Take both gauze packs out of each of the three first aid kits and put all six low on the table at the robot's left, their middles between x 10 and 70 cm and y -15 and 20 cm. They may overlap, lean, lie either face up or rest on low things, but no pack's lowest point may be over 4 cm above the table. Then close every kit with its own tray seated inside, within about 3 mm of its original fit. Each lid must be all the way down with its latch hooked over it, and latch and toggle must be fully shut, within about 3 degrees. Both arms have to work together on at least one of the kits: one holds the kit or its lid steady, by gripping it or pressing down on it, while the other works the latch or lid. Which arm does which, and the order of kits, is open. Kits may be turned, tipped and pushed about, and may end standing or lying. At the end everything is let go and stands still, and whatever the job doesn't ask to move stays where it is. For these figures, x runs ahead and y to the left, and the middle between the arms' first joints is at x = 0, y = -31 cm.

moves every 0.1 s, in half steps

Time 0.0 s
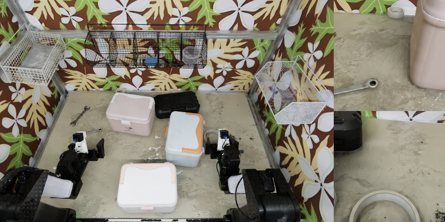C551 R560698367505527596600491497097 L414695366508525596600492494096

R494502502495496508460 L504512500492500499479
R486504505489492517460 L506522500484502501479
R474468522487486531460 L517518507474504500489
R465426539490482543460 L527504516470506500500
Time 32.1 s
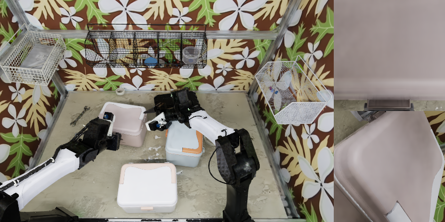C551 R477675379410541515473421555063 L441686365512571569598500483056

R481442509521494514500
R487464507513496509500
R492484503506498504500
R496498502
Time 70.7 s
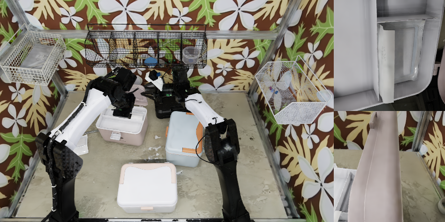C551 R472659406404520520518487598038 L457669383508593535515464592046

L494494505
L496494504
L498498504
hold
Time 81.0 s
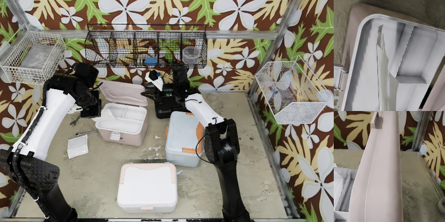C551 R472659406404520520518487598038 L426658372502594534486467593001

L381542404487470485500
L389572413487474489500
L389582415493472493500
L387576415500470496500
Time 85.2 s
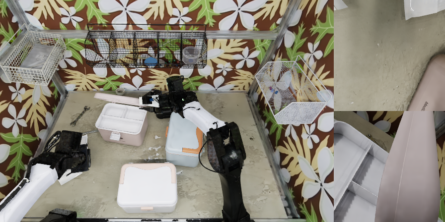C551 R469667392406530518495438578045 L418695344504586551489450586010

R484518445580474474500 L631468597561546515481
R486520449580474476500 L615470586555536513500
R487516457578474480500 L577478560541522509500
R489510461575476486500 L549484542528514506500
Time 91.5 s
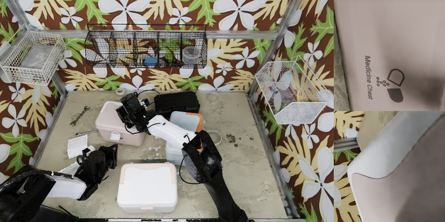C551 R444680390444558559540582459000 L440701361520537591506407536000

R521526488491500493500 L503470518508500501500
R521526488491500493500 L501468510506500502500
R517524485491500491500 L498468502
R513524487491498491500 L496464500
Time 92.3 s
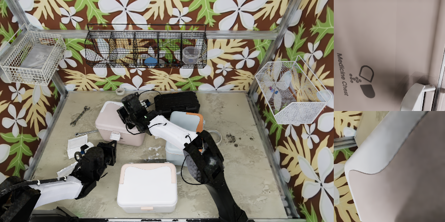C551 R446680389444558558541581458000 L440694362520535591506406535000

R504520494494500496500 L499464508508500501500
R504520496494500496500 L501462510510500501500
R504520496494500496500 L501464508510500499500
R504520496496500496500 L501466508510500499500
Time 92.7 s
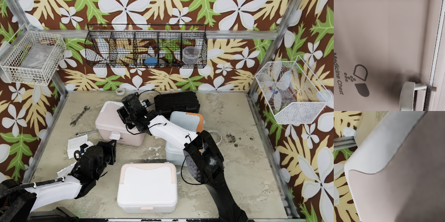C551 R446680389444559558541581458000 L440693362520536591506407535000

R504520496496500496500 L501470508510500499500
R504520496496500496500 L501472508508500501500
R504518496496500496500 L501472508508500501500
R504518496496500496500 L502474506508500501500
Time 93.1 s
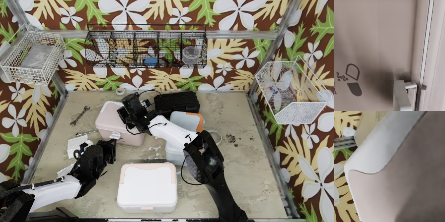C551 R446680389444559558541581458000 L440690363520534592506406533000

R504518496496500496500 L500482504506500500500
R504518496496500496500 L498494502
R504518496496500496500
R504518496496500496500
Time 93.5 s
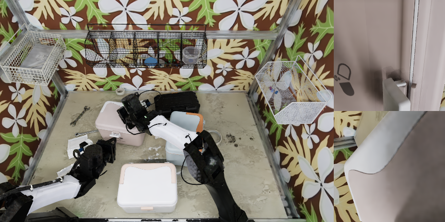C551 R446680389444559558541581458000 L441689363521533592506406532000

R504518496496500496500
R504518496496500496500
R504518496496500496500
R504518496496500496500
R504518496496500496500
R504518496496500496500
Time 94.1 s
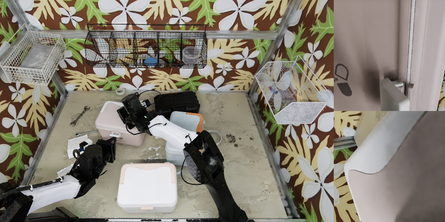C551 R446680389444559558541581458000 L440689363521532592506405531000

R504518496496500496500
R504518496496500496500
R504518496496500496500
R504518496496500496500
R504520496 L502490502508500497500
R504520496 L503478506519500491500
R504524496 L503482506527500490500
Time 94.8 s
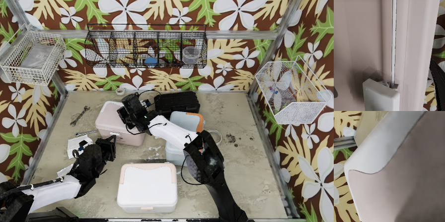C551 R446680389444559558541581458000 L441686364521526594503403526000

R504528494 L502498502529500490500
R506530495 L502520500525502494500
R506532495496500496500 L502532502520502498500
R504532494495500494500 L504546504508502503500
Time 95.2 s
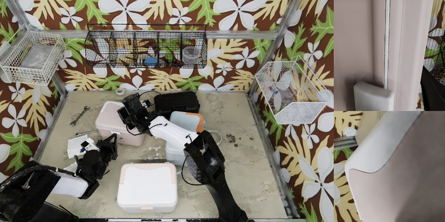C551 R446680389443558559540582459000 L441686366521510597498401510000

R504530496495500494500 L503562506495504508500
R502532494495500494500 L501564508485504511500
R502532494495500494500 L501572510477502514500
R502530494495500494500 L501568508473502514500
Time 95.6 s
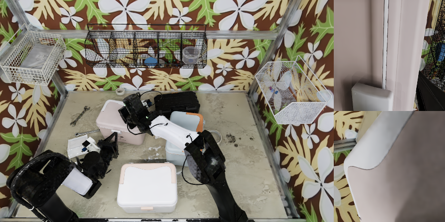C551 R447680390444558559540582459000 L441686368521504598496400505000

R502530494495500494500 L500568504471502516500
R501530492495498494500 L500564498471502516500
R499530492494498496500 L498556496473502514500
R499530490492498495500 L497552494475502514500
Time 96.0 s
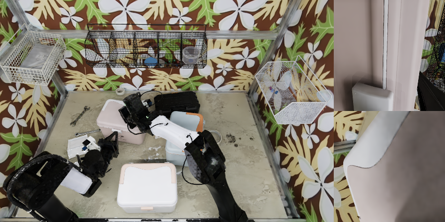C551 R447680390444558560540582458000 L442686369521506598498400507000

R499530490494498496500 L499550492475502512500
R499530492494498496500 L499544490477502512500
R499530492495498494500 L497540488479502510500
R499530492493498493500 L497536488481502509500
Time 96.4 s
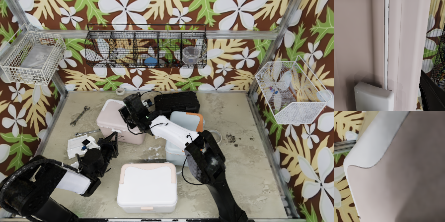C551 R447680390444557560540582459000 L441686368521510597499401510000

R499530492493498493500 L499532490485502507500
R499530492493498493500 L499532492487502507500
R499530492495498494500 L501532492487502507500
R499530492495498494500 L501532492488502505500
R499530492494498496500 L499532492488502505500
R499530490492498495500 L499530492488502505500
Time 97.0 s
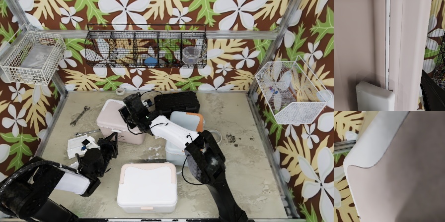C551 R447680390444558560540582459000 L441686368521511597500401511000

R499530492492498495500 L501530492488502505500
R499530492495498494500 L501530492488502505500
R499530492495498494500 L500530494490502505500
R501530492495498494500 L500528494490502505500
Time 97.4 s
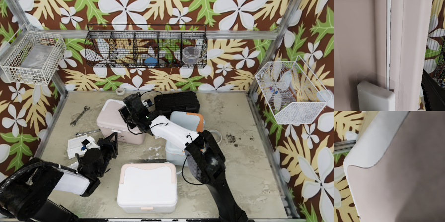C551 R447680390444558560540582459000 L441686368521512597500401512000

R499530492494498496500 L498526494492502505500
R499530492492498495500 L498524494492500503500
R499530492492498495500 L498524494492500503500
R499530492495498494500 L498522496492500503500
R501530492495498494500 L498522496494500503500
R499530492495498494500 L498522496492500503500
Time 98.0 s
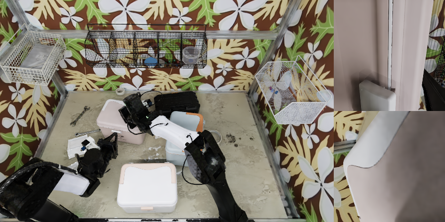C551 R447680390444558560540582459000 L441687368521512597500401512000

R499530492493498493500 L498520498494500503500
R499530492495498494500 L500520498494500503500
R499530492494498496500 L500520498494500503500
R499530492492498495500 L500520498494500503500
R499530492494498496500 L500520498494500503500
R499530492495498494500 L500520498494500503500
R499530492495498494500 L500520498494500503500
R499530492495498494500 L500518498494500503500
R499530490492498495500 L500518498492500503500
R499530492492498495500 L500520498492500503500
R501528490493498493500 L498524494491500507500
R503526490493498491500 L497526488491500511500
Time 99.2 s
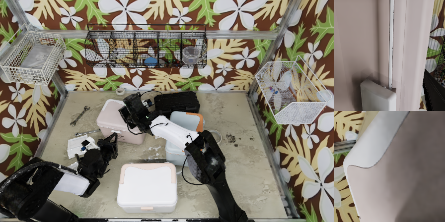C551 R447680390444558560540582459000 L441687367521512597500401512000

R505518492491498491500 L495534482490504529540
R507508493489498491500 L496538478488508547540
R507492493491498489500 L497528484492514570540
R504474496495496492500 L506474502512524577531
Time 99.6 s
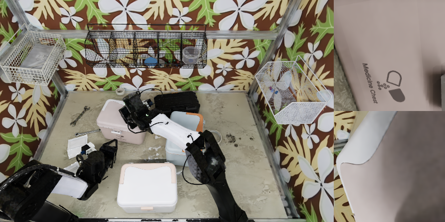C551 R449680388447563556544577455000 L438701362519535592528409529054

R506458497503490486500 L513448515519532582523
R506440500513482483500 L518440524521536584508
R519434493527462466500 L518436526523540584500
R531430488540446453500 L516436525521542584500
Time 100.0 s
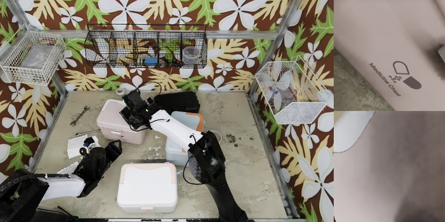C551 R453680384453574549562567459000 L439702361518546587569431522070

R545422486549432446500 L514436525521544584500
R562416481553426442500 L514432527521546582500
R559410487548436454500 L516430527520550578500
R546404498545448470500 L516428527520550576500
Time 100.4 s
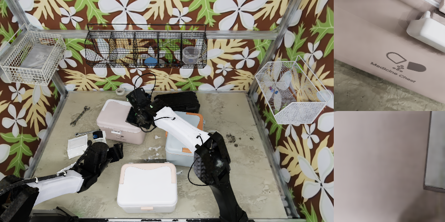C551 R464680377462583541589545491000 L439703361516557580595468504070

R519402518539468491500 L516422531521548566500
R498400530538484507500 L517418534522544556500
R485398537535494517500 L519416538525534538500
R481398539534498521500 L521412540528526520500
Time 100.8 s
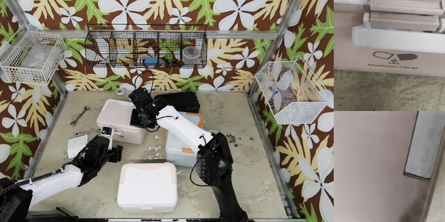C551 R467680375465585538593537501000 L439702360514565574599497484070

R481398539534500521500 L521412542532516505500
R481398541532502523500 L523408544533508495500
R481398541532502523500 L524406546535504489500
R481398541532502523500 L526404548535502485500
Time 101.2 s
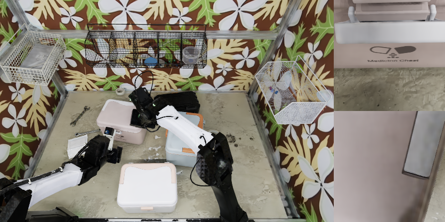C551 R468680374466586538593536502000 L439702360513568572598503480070

R479400540532502523500 L524404548535502485500
R475402542532502525500 L524404548536502483500
R471410540530500525500 L526404548538502483500
R469430534526500522500 L523414544533500485500
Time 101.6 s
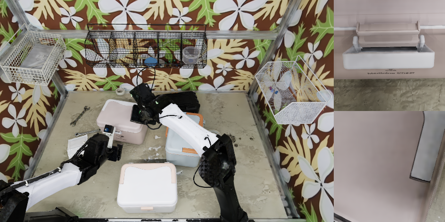C551 R468671376462581544592540504000 L440697362515563576598502479070

R471458530519500518500 L517434536527500488500
R476482522513500511500 L514456525521500492500
R481494516507500509500 L509472517515500493500
R485500513505500506500 L505480512510500495500
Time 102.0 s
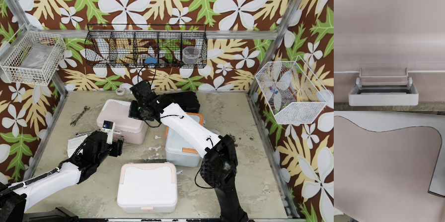C551 R466667379458576550589545507000 L442691365518556581598500479070

R489504507 L503490506506500497500
R494510502 L502496502
R498516498
R500518496 L498504498
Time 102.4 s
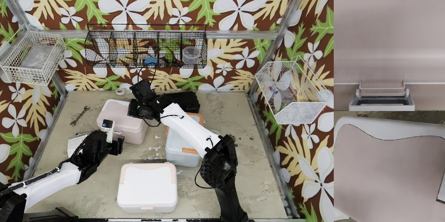C551 R464665380456574552588547508000 L442690366518554582598499479070

R500518496494500496500 L498506496
R500516496494500498500 L498506496
R502512496 L498506498
R502512498 L498506498
R500512496 L498506496
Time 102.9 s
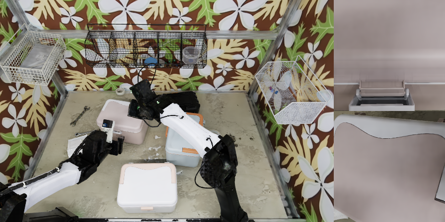C551 R465666380457574551588546507000 L442690366518554582598499479070

R500510496 L498506498
R498508498 L498506498
L498506498
L498506498
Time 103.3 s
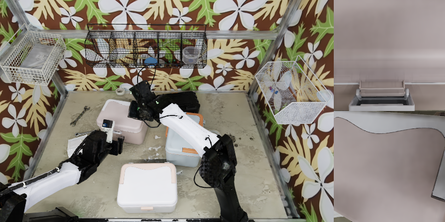C551 R465668380458576549589545506000 L442690366518553582598499479070

R498494502 L498506498
R500494502 L498506498
R500494502 L498506498
R500496502 L498504498
R500496502 L498504498
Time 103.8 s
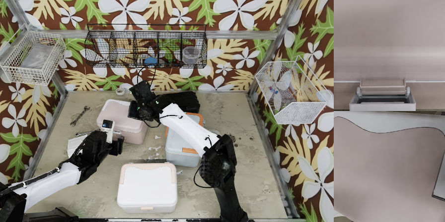C551 R465668380458576549589545507000 L442690366518554582598499479070

R500496502
R500496502
R500496502
R500496502
R500496502 L502498504
L503498506
L503498514
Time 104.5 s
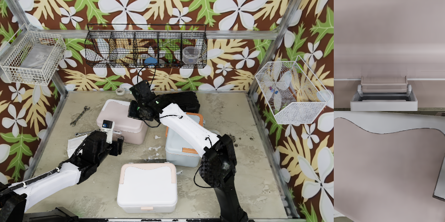C551 R465668380457576549589546507000 L442690366518554582598499479070

L504498520
L506498529
L509492535
L511484537506502498500
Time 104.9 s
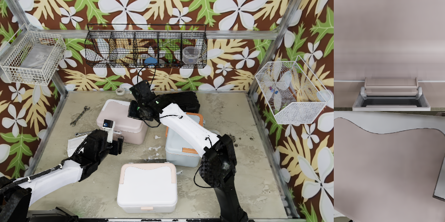C551 R465668380457576549589546507000 L441693368516557580598500480070

L511482535508502497500
L512480529508502497500
L510480525506500497500
L510478523506500497500
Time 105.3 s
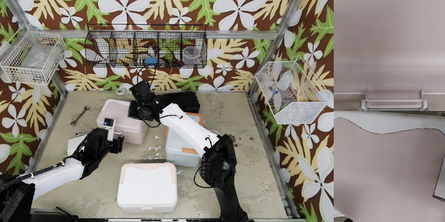C551 R465668380457576549589546507000 L441693369516557581598500480070

L510478521506500497500
L509482519506500497460
L509484517506500498460
L509486515504500498479
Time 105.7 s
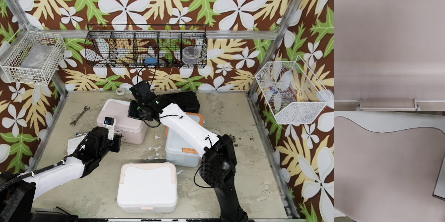C551 R465668380457576549589546507000 L442693371517556581598499479042

L505486510504500498489
L503486508504500498489
L503486506506500498489
L503488506
L503488506
L503488506
L502488506
L502488506
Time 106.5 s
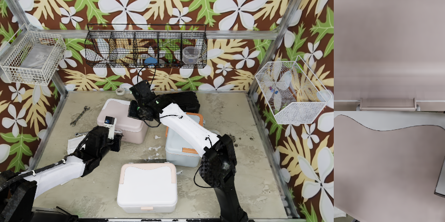C551 R465668380457576550589546507000 L442692371517556581598499479042

L502488504
L502490504
L502494502
L500496502
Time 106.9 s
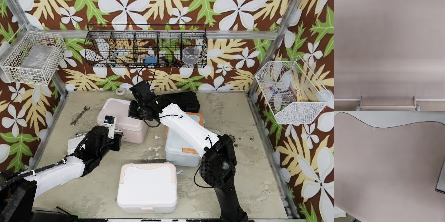C551 R465668380457576550589546507000 L442691372518555582598499479042

hold
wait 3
R498504504502500500500
R497506510504500502500
R501524516
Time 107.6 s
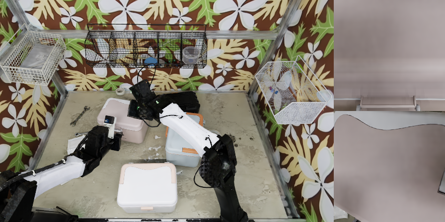C551 R464667381456574551588547508000 L442691372518554582598499479042

R504544520504500502500 L500498500
R509564515 L500500500
R509568509
R504554500500500500500 L500502498
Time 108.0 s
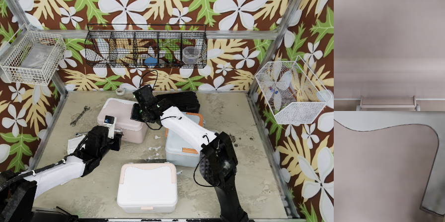C551 R466677383457575551589546507000 L442691372518554582598499479042

R503544492 L498504494496500502490
R505532488500500500500 L497508488492500503490
R511534483 L493508481488500503490
R514532479494500496500 L492506475484500505490
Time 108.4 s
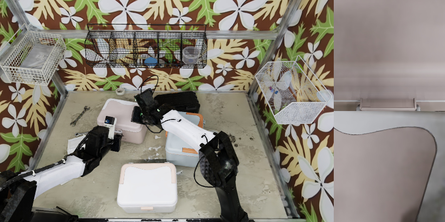C551 R465680384455572553587548508000 L442693371517557580598500479042

R516530479493500493500 L490502469479500506490
R516530479491500491500 L489500467471500508490
R516530477491500491500 L487498467467500509490
R516530477491500491500 L488496469461500509490
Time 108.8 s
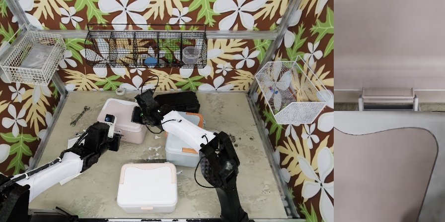C551 R465680384455571553587549509000 L441691369516566573598500479042

R516532477491500491500 L490496469457500511490
R516530479489500491500 L492496471453500510490
R516530481489500491500 L492504473449500510490
R513530483489502491500 L490518469443500511490
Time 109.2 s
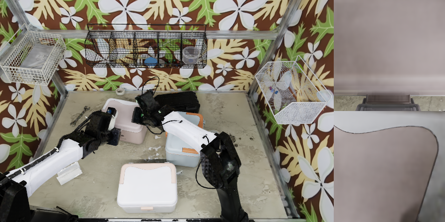C551 R466680383454571553587549509000 L442686369512578561598501478042

R513530485491502491500 L490516469441498509490
R511528487491502491500 L490514469441498509490
R513528489491502491500 L491514467441498509490
R511526491493502493500 L491512467443498509490
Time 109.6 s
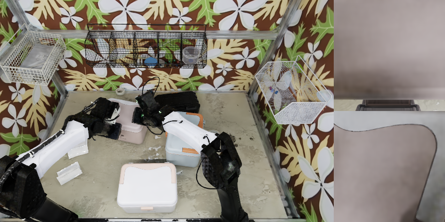C551 R466680383455571553587549509000 L442686369508591541598502478042

R511526493493502493500 L490510469445498510490
R511526491493502493500 L492510471447498508490
R509526493493502493500 L492508473449498508490
R507526493493502493500 L492508475453496508490
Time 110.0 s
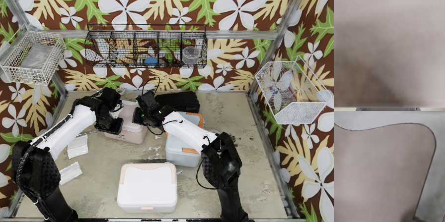C551 R466680383455572553587548508000 L442685370503598521597501477042

R507526493493500493500 L494506477455496506490
R507524493493500493500 L494506479459496507490
R507524493492500495500 L493506483463496505490
R505524490492500495500 L497506492474494504490
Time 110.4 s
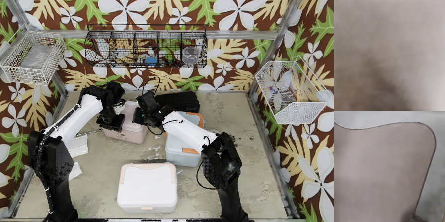C551 R467680383456572554588548508000 L442685370500600506597502477042

R503526490492498495500 L498506498480494500490
R501524490490498495500 L498506496486494499490
R501524490490498497500 L497508494490494499490
R501524490490498497500 L495508492492492499490
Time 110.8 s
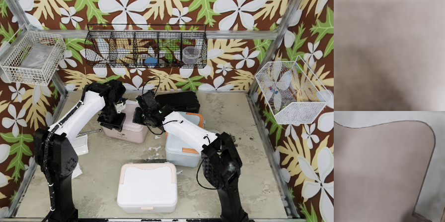C551 R467680383457572554588547508000 L443685371499600502597501476042

R501524490492498497500 L495508492492492499490
R499524490492498497500 L495508492492492499490
R499524490492498497500 L495508492492492499490
R501524490492498497500 L495506492492492499490
R501524490492498497500 L495506494494494500490
R501524490492498497500 L497504494494494502490
R501524490492498497500 L497504494496494502490
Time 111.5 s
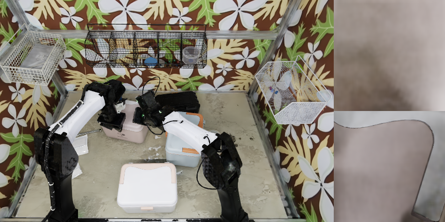C551 R467680383457572554588547508000 L443685371500600501597500477042

R501524492492498497500 L495504494496494502490
R501524490492498497500 L495504494
R501524490492498497500 L497504494
R501524490492498497500 L497504494
R501524490492498497500 L497504494
R501524490492498497500 L497504494
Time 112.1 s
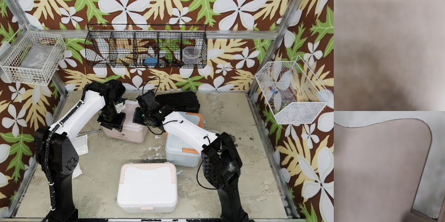C551 R467680383457572554588547508000 L443685371500600500598500478042

R501524490492498497500 L497504494
R501524490492498497500 L497504494
R501524490492498497500 L497504494
R501524490492498497500 L496506496
R501524490492498497500 L496506496
R501524490492498497500 L497510494
R501524490492498497500 L497514494
R501524490492498497500 L497516492
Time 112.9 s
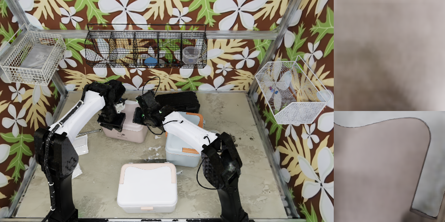C551 R467680383457572554588547508000 L442686370500600500598500479042

R501524490492498495500 L497518494496500502490
R501524490492498495500 L498518498494500502490
R501524492492498497500 L498514502
R501524492492498497500 L500514506
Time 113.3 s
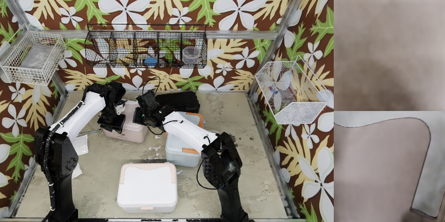C551 R467680383457572554588547508000 L442687369499600498598500479042

R501524492492498497500 L499518508494500502490
R501524490492498497500 L499518510
R501524492492498495500 L501518514
R501524490492498495500 L501512514
